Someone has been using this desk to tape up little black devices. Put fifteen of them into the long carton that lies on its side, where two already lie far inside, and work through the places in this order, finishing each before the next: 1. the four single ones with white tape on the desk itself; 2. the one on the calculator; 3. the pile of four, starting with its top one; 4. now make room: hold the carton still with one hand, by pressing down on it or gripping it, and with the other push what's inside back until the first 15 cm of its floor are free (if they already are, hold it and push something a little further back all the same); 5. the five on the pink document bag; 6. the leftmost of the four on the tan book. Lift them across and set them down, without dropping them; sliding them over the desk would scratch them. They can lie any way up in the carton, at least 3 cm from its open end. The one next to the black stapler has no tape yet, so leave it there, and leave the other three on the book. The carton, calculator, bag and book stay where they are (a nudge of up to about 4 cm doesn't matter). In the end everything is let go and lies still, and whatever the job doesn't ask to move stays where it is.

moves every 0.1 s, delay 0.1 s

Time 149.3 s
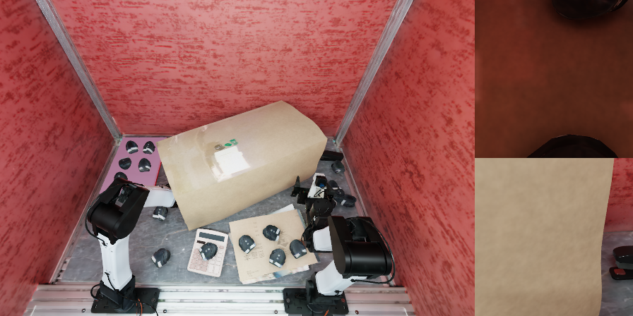C550 R572685380514504599599502486091 L481713390563560550563498422066

hold
hold
hold
L500501498
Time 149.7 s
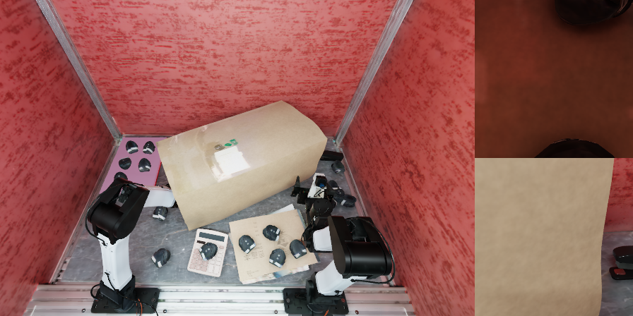C550 R572685380514504599599502486091 L481713390563559550563498423066

L500501498
L500501498
L500501498
L500501498
L499501498
L500501498
L500501498
L500501498
L499501498
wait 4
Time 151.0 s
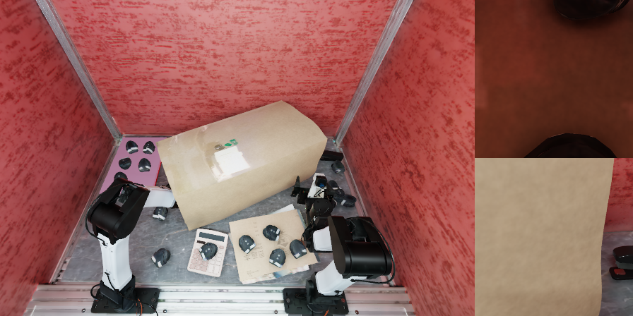C550 R572685380514504599599502486091 L481714390563560550563498423066

hold
L499491498503502497500
L498483495506504495500
L488474488509504491500
L480461484513504488500
L466461479511503489500
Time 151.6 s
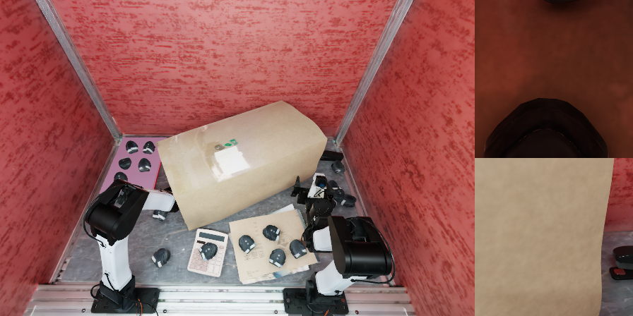C550 R572685380514504599599502486091 L478714384567556548561495421066

L458468477508502491500
L446480468501497497500
L436490459494493502500
L436491458491489506500
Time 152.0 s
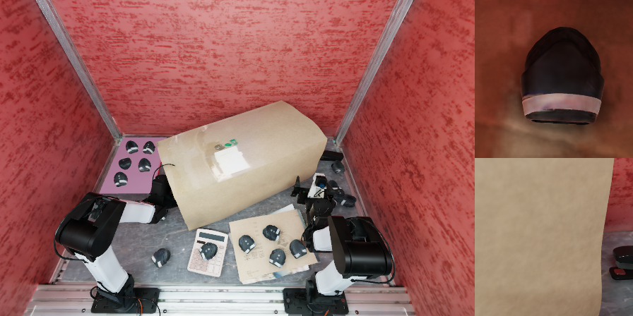C550 R572685380514504599599502486091 L457707373565553554567493426066

L441491461490486507500
L451495462489487507524
L456502462487487508524
L458506460485486509514
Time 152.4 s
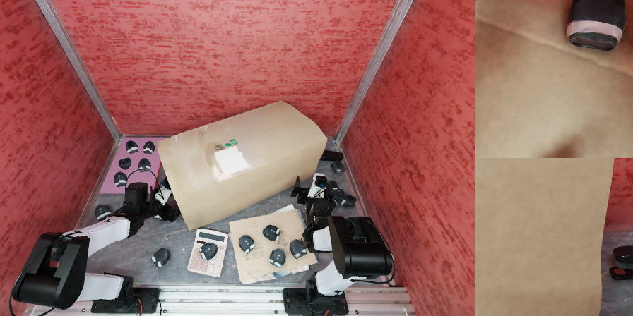C550 R572685380514504599599502486091 L444701364557557560576493435089

L460507459484486509500
L458507453483484510500
L456508449481483511500
L456504449483482510500
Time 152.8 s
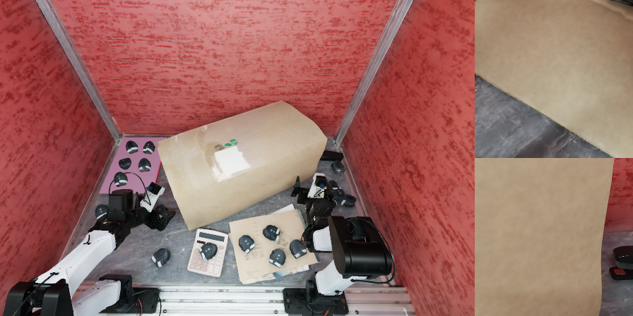C550 R572685380514504599599502486091 L432698354543566562585493448090

L458500452486481510500
L469493468492486507500
L480486483498491505500
L488487494500495503500
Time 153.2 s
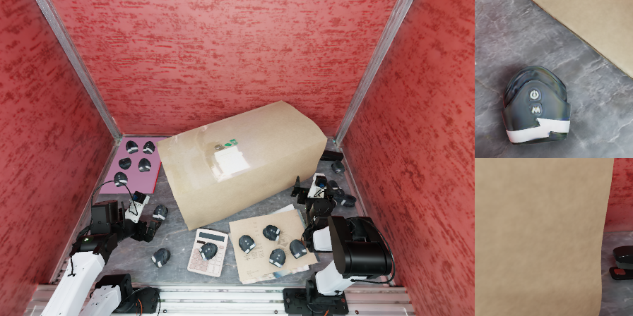C550 R572685380514504599599502486091 L422695344528571564593496463090

L492491497500498502500
L494494498
L495493499
L497492500
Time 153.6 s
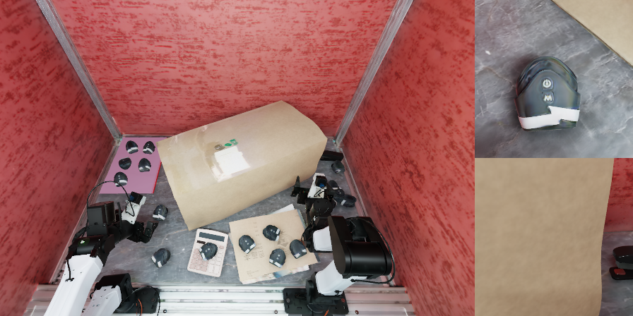C550 R572685380514504599599502486091 L421695343527572564593496464090

L497492501
L498493501
L499496500
hold
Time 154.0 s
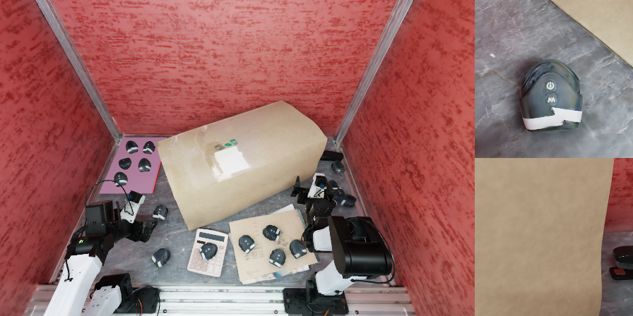C550 R572685380514504599599502486091 L421693343527572564593497464090

hold
hold
hold
hold
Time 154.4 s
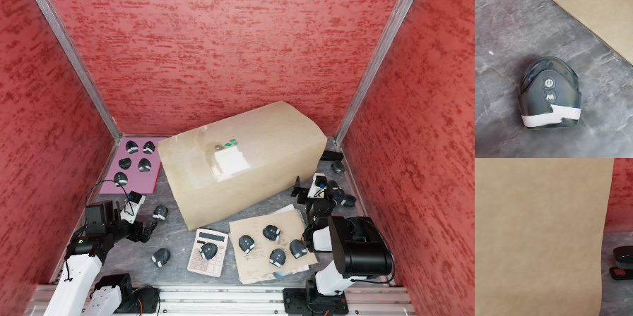C550 R572685380514504599599502486091 L421694343527572564593497464090

hold
L498497512504498501500
L497494523508497501500
L501500538511498501500
L505509548511499500500
L510527545507500499500
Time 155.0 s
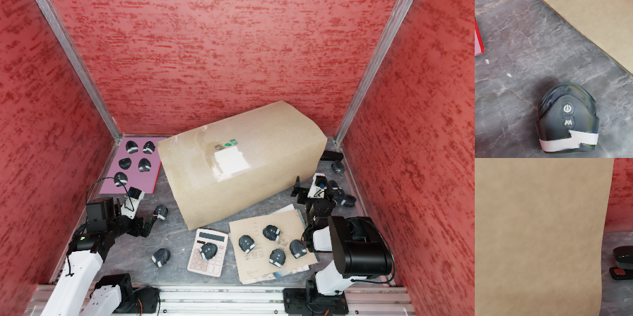C550 R572685380514504599599502486091 L420693351525568569594501465090

L512537538504500499500
L512536528504500499500
L511529523505500499500
L508523518505500499500
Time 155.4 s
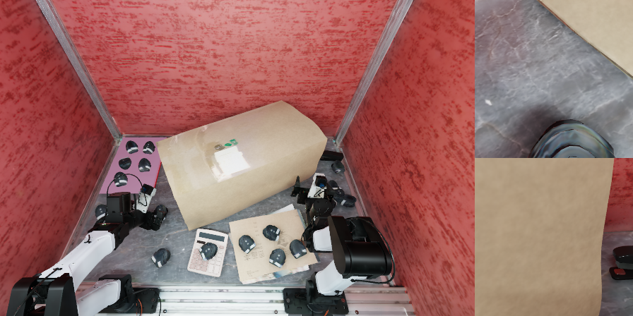C550 R572685380514504599599502486091 L424708359526571565593500463090

L508522514504500499500
L508522505501501499500
L508525498497501499500
L506518495497501499500
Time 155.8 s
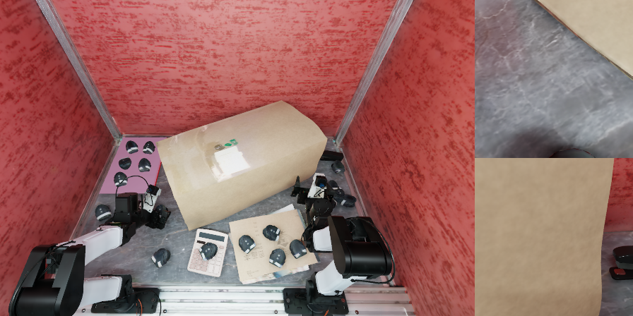C550 R572685380514504599599502486091 L425715363526572565593500463090

L504513494
L504508494
L504508494
L504508493
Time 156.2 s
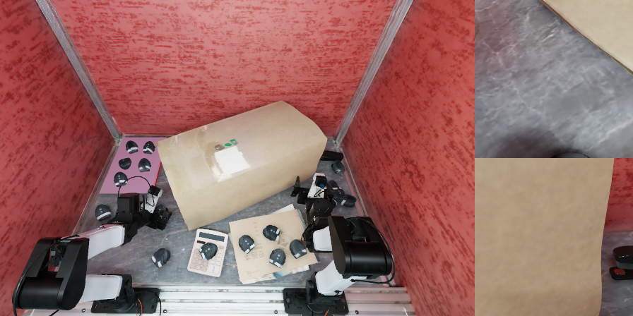C550 R572685380514504599599502486091 L425715363527571565593500462090

L504509493
L503508494
L501505497
hold
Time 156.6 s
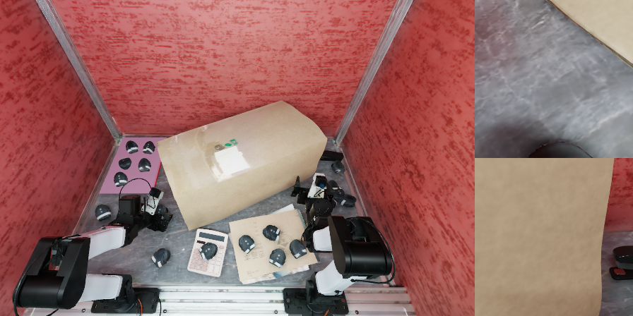C550 R572685380514504599599502486091 L426718361527572563593498462090

hold
hold
hold
hold
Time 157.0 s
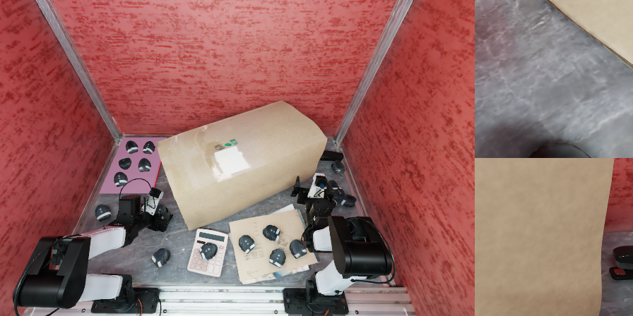C550 R572685380514504599599502486091 L426717361527572564593498462090

L500501499500500500460
L500501499500500500460
L500500499500500500460
L500500500500500500460
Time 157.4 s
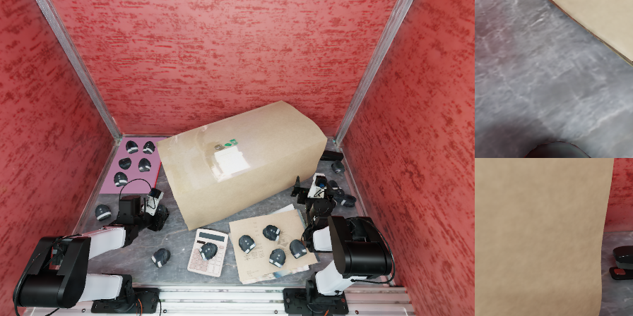C550 R572685380514504599599502486091 L426718361527572564593498462054

L500500500500500500460
L500499500500500500460
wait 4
L500493500503500500490
L499486500505499500490
L507471500513505498490
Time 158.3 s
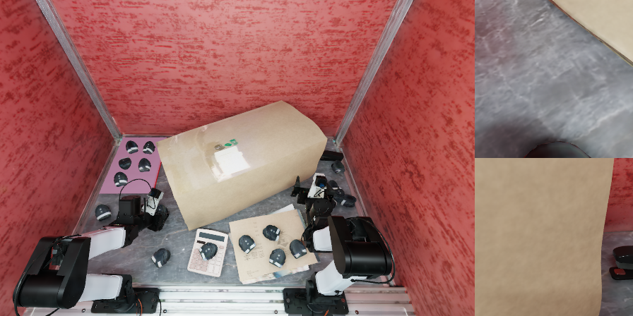C550 R572685380514504599599502486091 L426717361527571565593499462054

L514458501519510496490
L535455504520523491490
L552455508520535487490
L567464512516545485490
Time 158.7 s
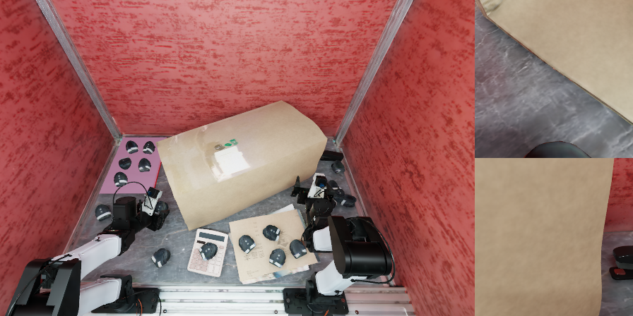C550 R572685380514504599599502486091 L432707361541559570587499450054

L576466516516551483490
L581469519517553482490
L582473516518552482490
L578480512516545485490
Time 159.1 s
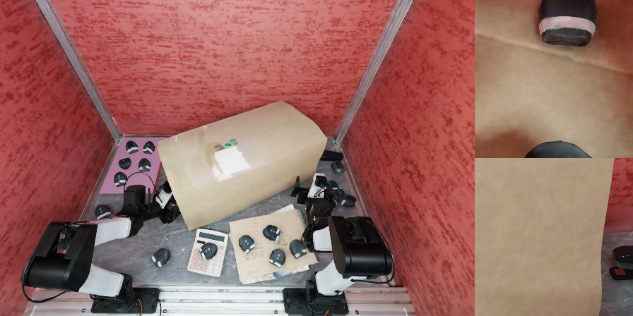C550 R572685380514504599599502486091 L454705367577546545554490417054

L572486510515539487490
L561494508511528492490
L552502508508520497490
L542505506504512500490
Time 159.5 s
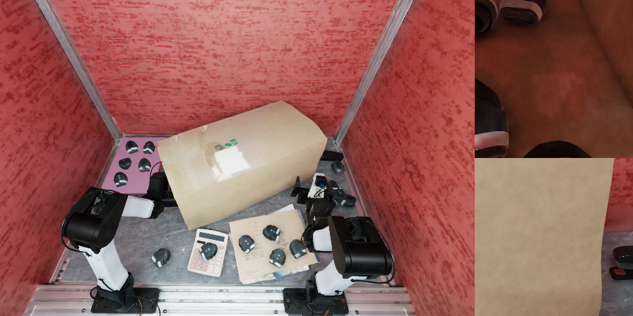C550 R572685380514504599599502486091 L475705370591537521525494403054

L537507508502507501490
L529510509500503503490
L524513511500501505490
L519514511500500507490
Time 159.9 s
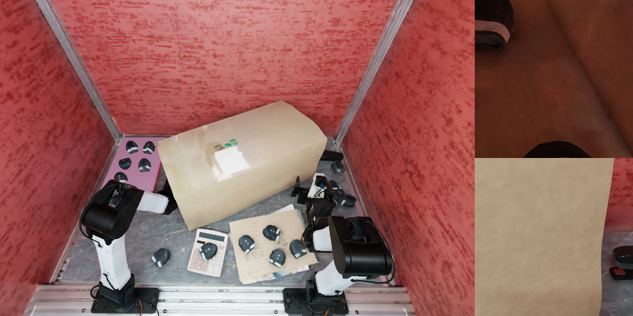C550 R572685380514504599599502486091 L487708371591539515518496402054

L515516510500500507490
L512513507500501506490
L511511505500502503490
L508506504
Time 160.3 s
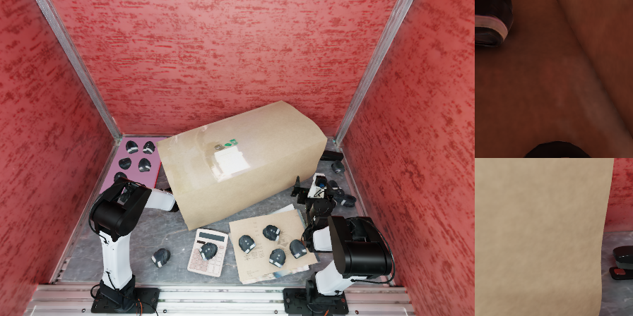C550 R572685380514504599599502486091 L491711373589543514517496402054

L505503504
L503501503
L502501503
L502501503
L502501503
L502501503501501501514
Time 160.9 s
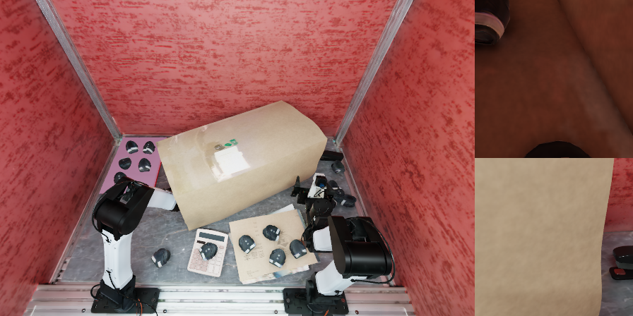C550 R572685380514504599599502486091 L492712373589543513517496401054

L501501502501501501512
L501502500500501501510
L499503499
L499503499
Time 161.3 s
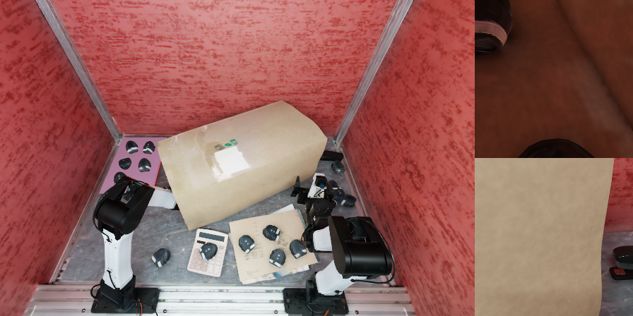C550 R572685380514504599599502486091 L492712374589544513515498401065

L499502499
hold
hold
hold
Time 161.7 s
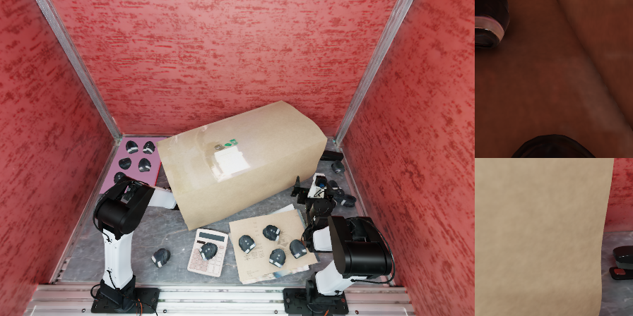C550 R572685380514504599599502486091 L492712374589544512515497401065

hold
L496494498502502497500
L492487495503504493500
L478479489503504490500
L466472483503504487500
L448470487496496489500
L440466494491490490500
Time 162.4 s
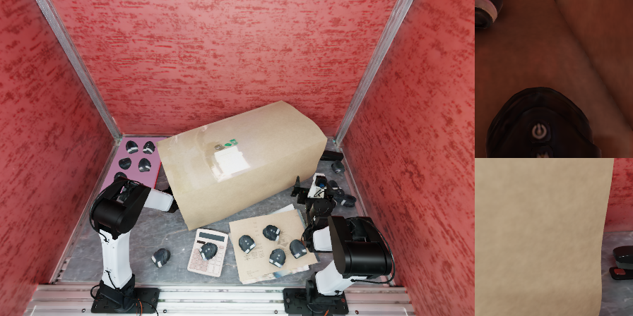C550 R572685380514504599599502486091 L482712370591540512516492402065

L426470499487477496500
L414480497482467502500
L409488487480459506500
L408492483480454510500
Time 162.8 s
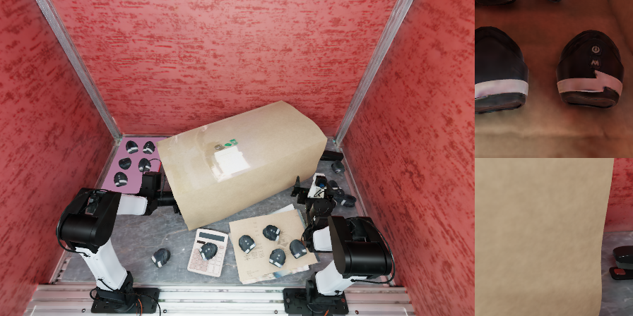C550 R572685380514504599599502486091 L456705371584543534546480413065

L410496477482451511525
L411499474483450512525
L412503470485449511514
L413505467486448511500
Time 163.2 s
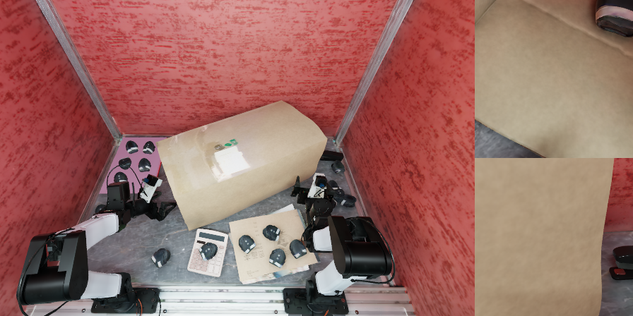C550 R572685380514504599599502486091 L425700364548558566587480455090

L414505463488447510500
L414504461490446510500
L415502459492446510500
L416500457494446509500
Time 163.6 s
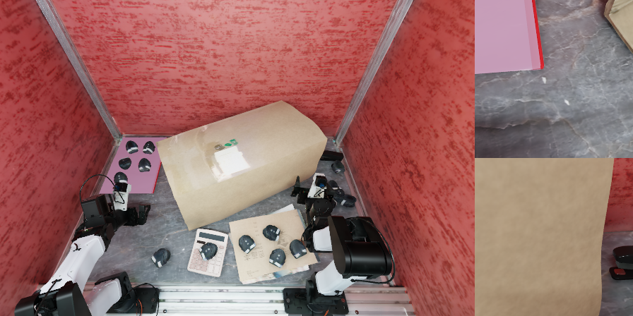C550 R572685380514504599599502486091 L402698356508565576599489499090

L426498459496451508500
L434496462497456507500
L455495473499470505500
L470493484502482504500
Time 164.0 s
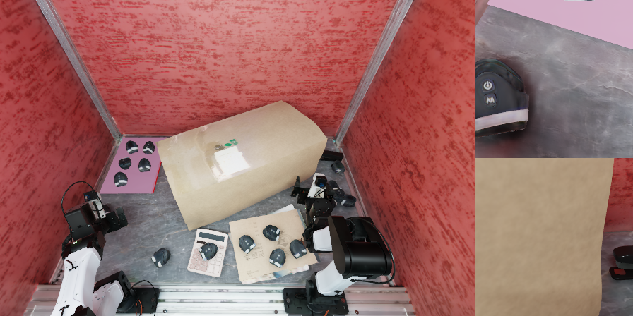C550 R572685380514504599599502486091 L382697346471567568591498542090

L484492492503491503500
L491491497504495503500
L494492499504496503500
L495492499504497502500
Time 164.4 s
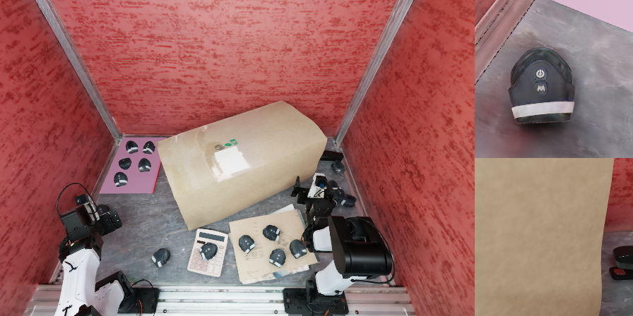C550 R572685380514504599599502486091 L379697344467568566589499546090

L496492499504497502500
L496492500504497502500
L497494500504498502500
L497497500502498501500
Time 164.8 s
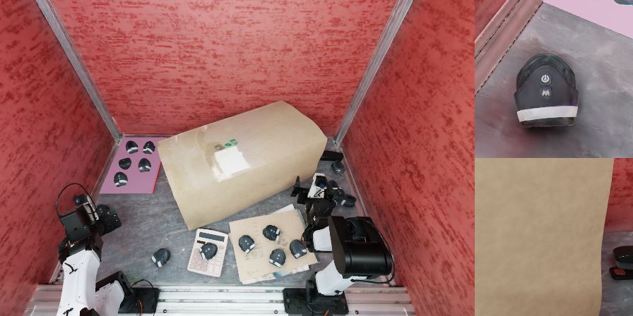C550 R572685380514504599599502486091 L379695344464565567588499548090

L498499500
hold
hold
hold
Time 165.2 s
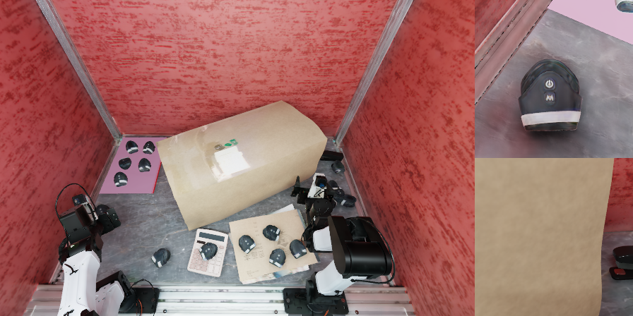C550 R572685380514504599599502486091 L378695344464565567587499549090

hold
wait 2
L494494510506500503500
L488487520511500506500
L481493531514500508500
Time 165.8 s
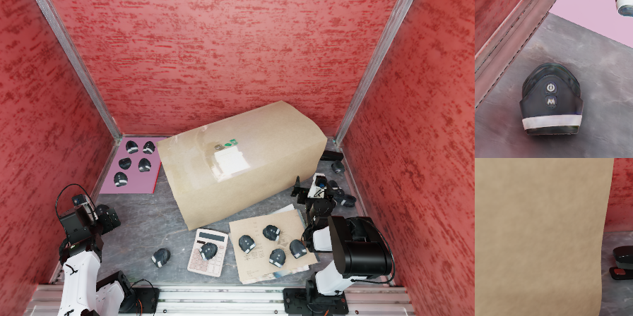C550 R572685380514504599599502486091 L377694345462561570587499549090

L476499539515500508500
L476513537511500506500
L478517535509500505500
L481514531508500505500
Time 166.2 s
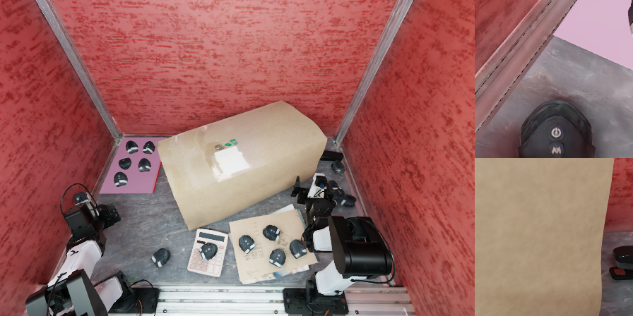C550 R572685380514504599599502486091 L371706355460559570587499550090

L484513529508500504500
L487512524506500503500
L489513520505501502500
L493513515502501501500
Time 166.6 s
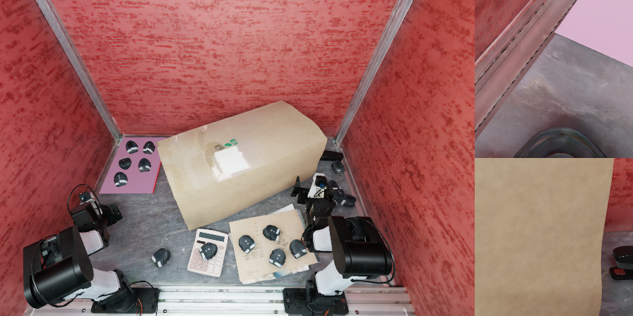C550 R572685380514504599599502486091 L368713359460559571587498550090

L495515511500501500500
L497507509
L497499509
L497494509
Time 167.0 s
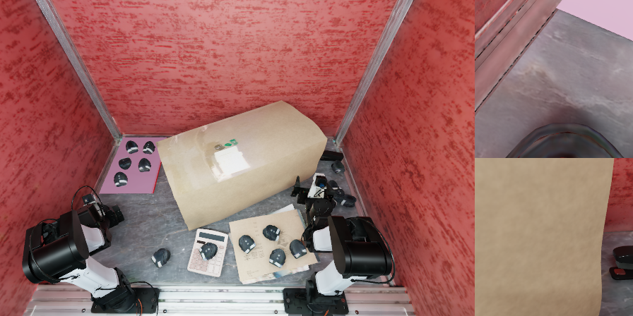C550 R572685380514504599599502486091 L367718360461560570586498550090

L498495508
L498496507
L498496507
L499497506
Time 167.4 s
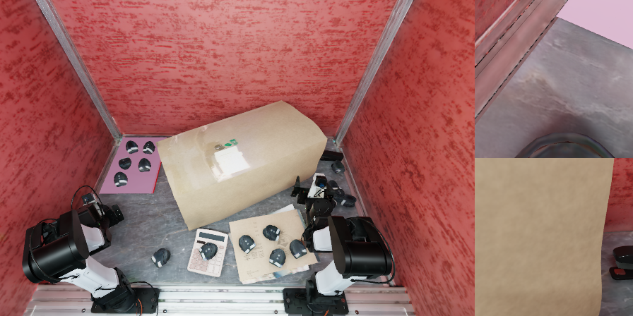C550 R572685380514504599599502486091 L367717361460559570586498550090

L500499504
hold
L502502500
hold
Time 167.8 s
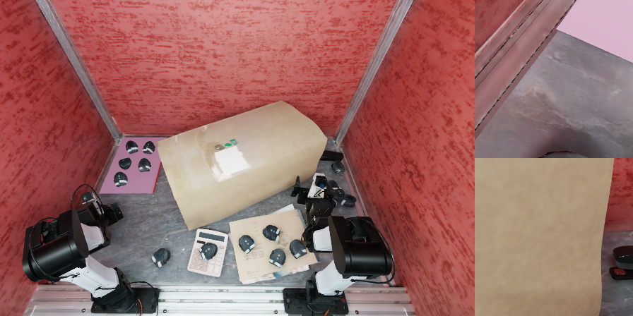C550 R572685380514504599599502486091 L366717362460559571586498550090

hold
hold
L500500500500500500460
L500501500499500500460
L500501500499500500460
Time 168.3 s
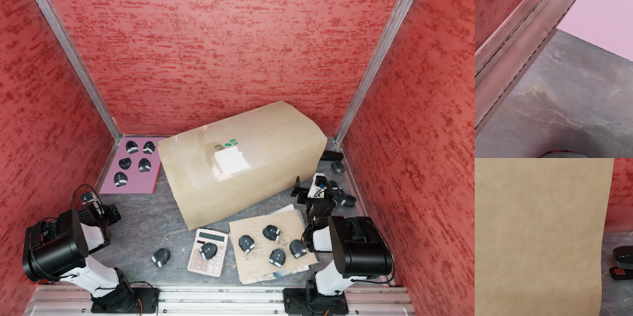C550 R572685380514504599599502486091 L366717362460559571587498550054

L500501500499500500460
L500500500500500500460
L500500500500500500460
hold
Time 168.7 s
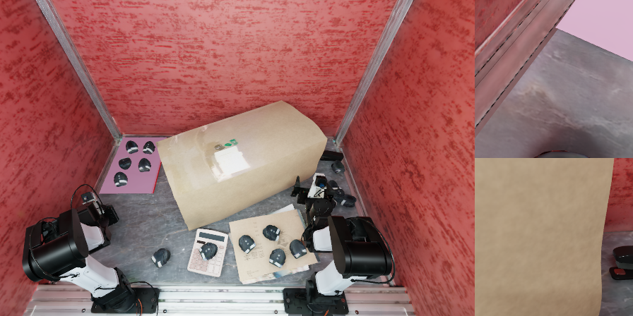C550 R572685380514504599599502486091 L366717362460558571587498550054

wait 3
L500493500502500501490
L500487500504500502490
L506472501508503504490
L512459501513506507490
L532456507515515507490
L552462513514524506490
L574473523512533504490
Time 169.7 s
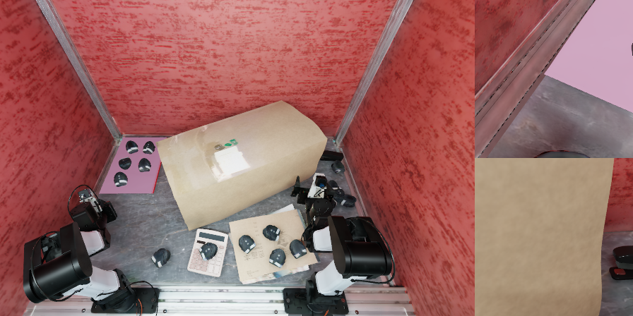C550 R572685380514504599599502486091 L372705364464546581591498541054

L585479526511538503490
L591486527508541502490
L592489526507541501490
L591493526505540501490
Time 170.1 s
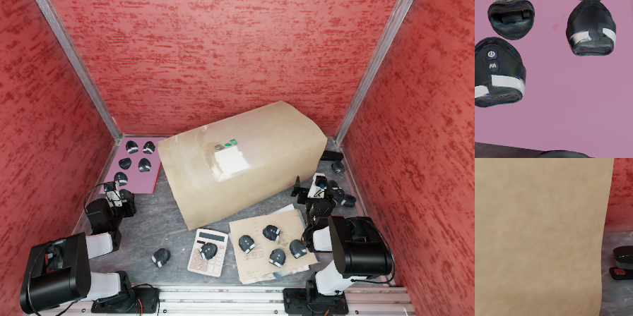C550 R572685380514504599599502486091 L399701372499540592600498503054

L590493528505539500490
L588492530505537500490
L587494529504535500490
L582500529502530500490
